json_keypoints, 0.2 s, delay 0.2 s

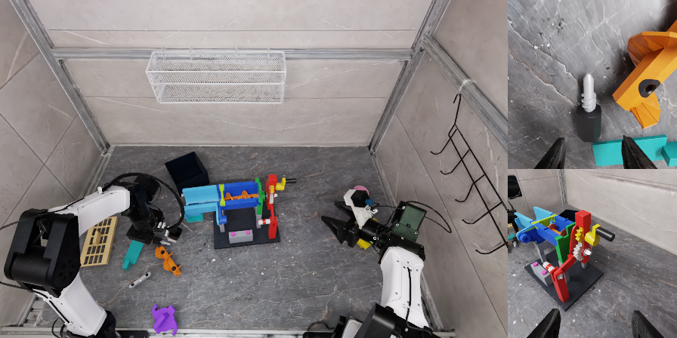R 287 -287 217, 65 72 -25, 74 -67 0, 60. L 297 254 44, -2 0 -100, -97 26 2, 49. Camera -115 -77 873, 65 1 -76, 1 -100 0
{"right": {"points": [208.7, -372.7, 246.6, 257.5, -259.7, 217.3, 316.5, -313.5, 217.0]}, "left": {"points": [298.9, 253.5, 164.2, 263.7, 262.5, 44.8, 330.1, 244.9, 43.7]}}

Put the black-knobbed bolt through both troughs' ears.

{"right": {"points": [208.8, -372.7, 246.7, 257.3, -259.5, 217.6, 316.6, -313.5, 217.1]}, "left": {"points": [301.0, 253.7, 149.4, 267.9, 261.9, 29.5, 333.3, 244.0, 29.4]}}
